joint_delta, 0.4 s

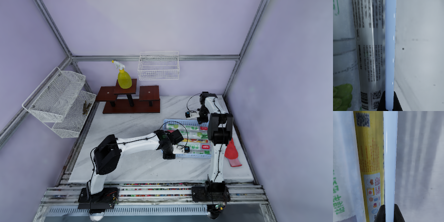R joints -2 129 110 -70 -4 -89, 437 -305 65, -1 7 -100, 100 -7 -2, 6. L joints -62 120 93 -50 1 31, 206 -99 63, 7 -21 -97, -99 6 -9, 4. Camera -119 -71 884, 63 0 -78, -1 -100 -1

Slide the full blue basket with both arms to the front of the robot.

R597475457525495586494 L528375328516503520496
